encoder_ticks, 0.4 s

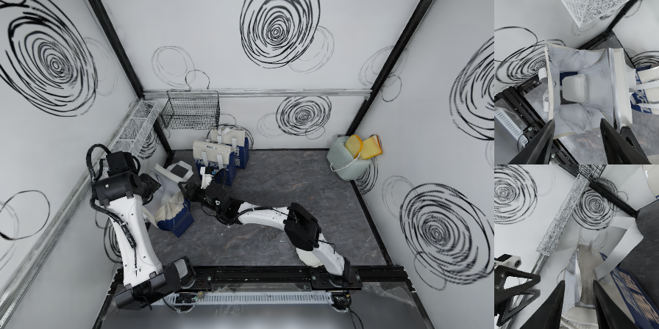R joints 66 132 106 26 8 61, 294 317 275, 51 86 0, 41 -25 -88, 39. L joints 26 70 95 -85 -3 -30, 224 422 331, 43 26 -86, 78 -58 22, 60. Camera -121 60 900, 64 0 -77, -1 -100 0
2797,3547,3257,2349,2141,2747,39,2341,2847,3133,1085,2018,1703,60

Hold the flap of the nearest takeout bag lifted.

2786,3585,3321,2315,2133,2755,38,2341,2847,3133,1085,2018,1703,60
